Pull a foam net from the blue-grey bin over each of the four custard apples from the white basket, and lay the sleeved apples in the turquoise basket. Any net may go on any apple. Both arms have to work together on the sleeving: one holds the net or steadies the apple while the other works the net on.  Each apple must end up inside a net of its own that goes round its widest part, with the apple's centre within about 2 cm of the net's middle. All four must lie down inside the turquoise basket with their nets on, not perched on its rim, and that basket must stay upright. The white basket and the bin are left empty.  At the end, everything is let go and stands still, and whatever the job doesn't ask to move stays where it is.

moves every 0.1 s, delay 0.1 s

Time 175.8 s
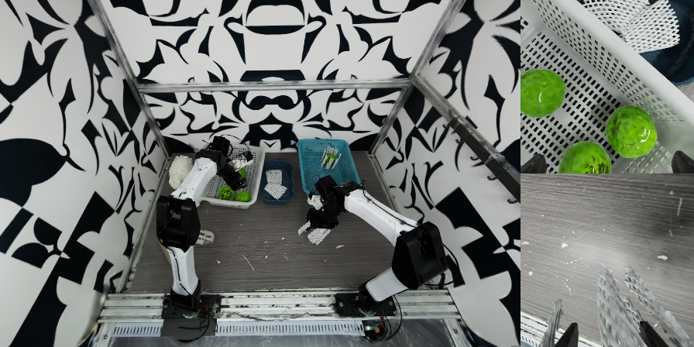C551 R550703345469595494594532514047 L479690396541586530555503417087

R491516504 L526476476511508484500
R490520502 L529481466509509483500
R492517502 L525479476509508485500
R492517503 L525475478511507484500
R491517504 L526477476511507483500
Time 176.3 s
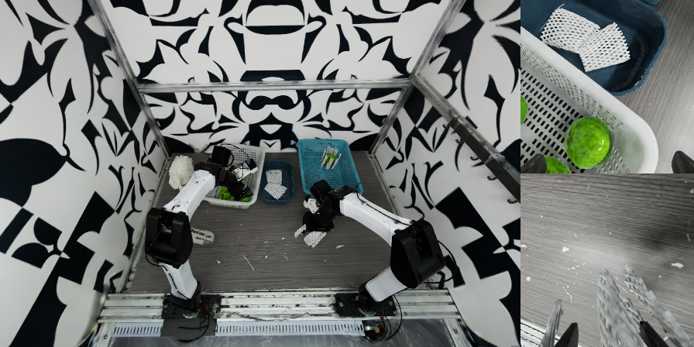C551 R546708345468595495594532514047 L488688384556577530548500412087

R490521502 L529482466510508482500
R493518502 L525479476510507484500
R496513503 L525481478510507483500
R499507505 L525485477511507482500
R500506504 L528492467510509481500
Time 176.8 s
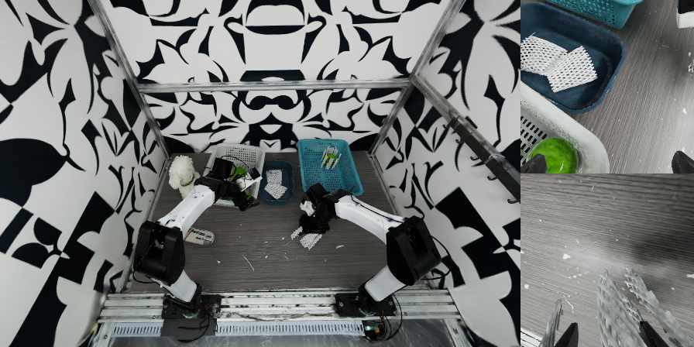C551 R544711345468594495593533514047 L496690371568568528541496409087

R501506502 L523488476510508484500
R501507502 L522488481511507483500
R501506502 L522492482512507481500
R501504501 L524501473511508480500
R501502500 L521495480510507483500
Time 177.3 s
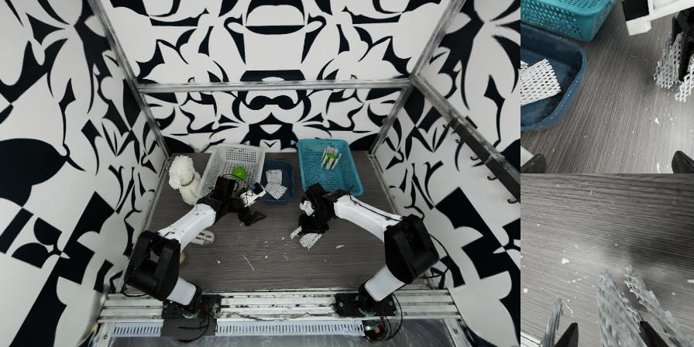C551 R544713346468595495594532513047 L503696360578557524534493406087

L521491483512507482500
L522491483514507481500
L523500475513509480500
L519495481511508483500
L520495484512507482500
